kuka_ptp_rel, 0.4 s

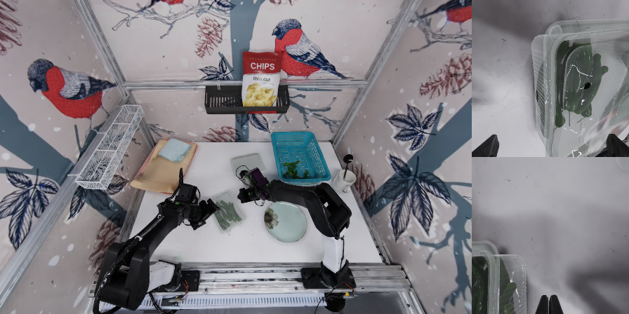R joints 39 115 71 -11 -15 23, 348 34 36, 25 57 -79, 40 -80 -45, 0. L joints -13 72 38 -33 27 -48, 238 168 72, 22 -52 -83, 41 -72 56, 89. Camera -107 60 898, 64 -1 -77, -2 -100 0

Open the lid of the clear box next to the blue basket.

R: PTP_REL {A1 1.37, A2 -0.17, A3 -0.24, A4 0.40, A5 0.79, A6 1.15}
L: PTP_REL {A1 0.67, A2 -0.87, A3 -1.66, A4 2.91, A5 2.09, A6 -0.56}
L: GRIP(90.4)
